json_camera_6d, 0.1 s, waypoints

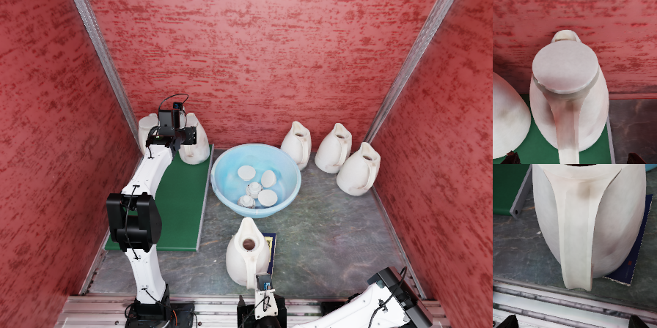R 23 353 599, -22 -12 97, 98 -5 22, 67. L -246 -127 903, -2 -29 96, 100 5 3, 67. Camera 867, 3 -67 -74
{"right": {"position": [0.023, 0.353, 0.599], "rotation": [-0.024, -0.991, -0.133, 0.975, -0.053, 0.215], "gripper": 0.067}, "left": {"position": [-0.246, -0.127, 0.903], "rotation": [0.054, -0.956, -0.288, 0.998, 0.046, 0.033], "gripper": 0.067}}

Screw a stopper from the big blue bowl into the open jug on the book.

{"right": {"position": [0.022, 0.362, 0.608], "rotation": [0.038, -0.986, -0.164, 0.957, -0.011, 0.290], "gripper": 0.068}, "left": {"position": [-0.207, -0.067, 0.926], "rotation": [0.036, -0.991, -0.131, 0.999, 0.032, 0.032], "gripper": 0.068}}
